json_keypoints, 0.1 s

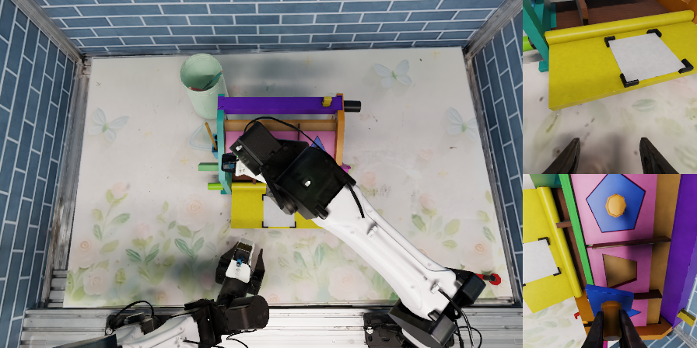R 349 -18 237, 46 -2 -89, 88 -11 46, 13. L 182 67 41, 80 -26 -54, -30 -95 1, 55. Camera 154 18 868, 26 2 -97, -1 -100 -2
{"right": {"points": [293.8, -15.2, 343.5, 334.7, -16.4, 229.5, 363.8, -20.1, 244.8]}, "left": {"points": [85.7, 97.3, 105.8, 170.5, 30.7, 41.2, 193.1, 102.4, 40.7]}}

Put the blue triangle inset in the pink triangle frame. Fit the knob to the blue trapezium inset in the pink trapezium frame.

{"right": {"points": [298.6, 9.4, 332.1, 352.1, -15.1, 227.1, 369.0, -16.0, 237.8]}, "left": {"points": [82.3, 97.1, 101.0, 171.4, 32.4, 40.2, 192.3, 104.9, 40.4]}}
